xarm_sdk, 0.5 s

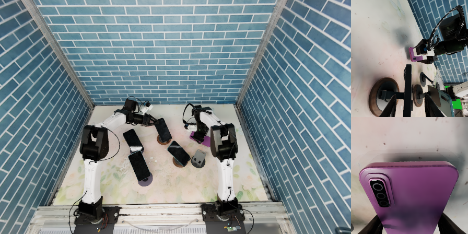R 417 -253 26, -3 -11 -99, 87 -50 3, 71. L 476 37 123, 2 -93 -37, -46 -34 82, 39. Camera -124 -76 884, 65 -1 -76, -2 -100 -1
right.set_servo_cartesian([416.5, -252.5, 25.5, 178.0, 6.5, 59.8])
right.set_gripper_position(648)
left.set_servo_cartesian([476.2, 37.3, 122.6, 114.3, -25.5, -9.9])
left.set_gripper_position(353)

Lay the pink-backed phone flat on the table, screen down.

right.set_servo_cartesian([408.1, -254.3, 14.5, 178.7, 8.0, 59.9])
right.set_gripper_position(577)
left.set_servo_cartesian([474.2, 31.2, 117.2, 113.8, -24.9, -9.8])
left.set_gripper_position(343)
